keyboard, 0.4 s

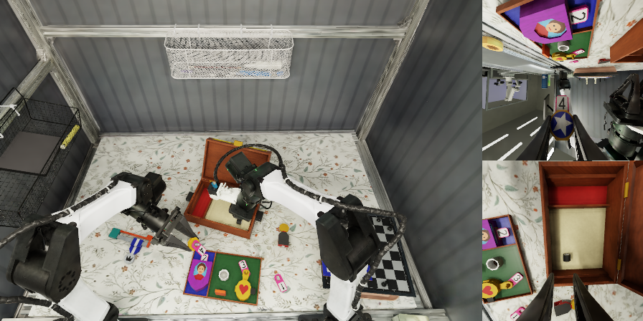R -14 780 432, -28 95 13, 33 -3 94, 29. L -138 718 304, 80 46 -39, 42 3 91, 33. Camera 882, 0 77 63, 100 0 0

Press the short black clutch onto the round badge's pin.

R> d5 f16 w8 k1 q1 l2 x1 L> x33
